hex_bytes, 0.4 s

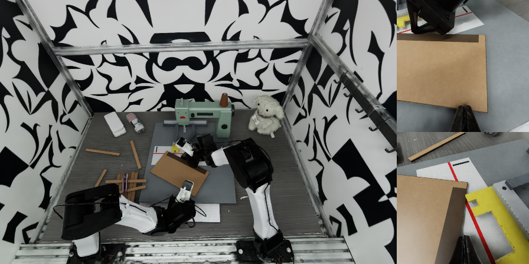R -89 848 543, -74 59 31, 38 0 92, 0. L -58 848 346, 29 55 78, 92 7 -39, 0. Camera 875, -1 77 64, 100 2 0

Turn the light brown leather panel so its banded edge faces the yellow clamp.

8577BE85E8638017B6FFF8718648877D180581EFE8
